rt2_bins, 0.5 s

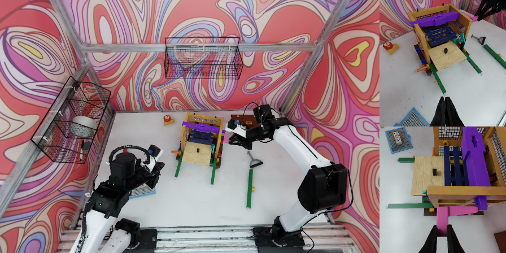R 357 -132 209, 20 68 -71, 97 -25 4, 13. L 215 172 257, 65 -56 -52, -65 -76 1, 0. Camera -119 63 905, 63 -1 -77, -2 -100 -1

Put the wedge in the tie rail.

0 128 128 128 128 128 128 255 128 128 128 128 128 128 255
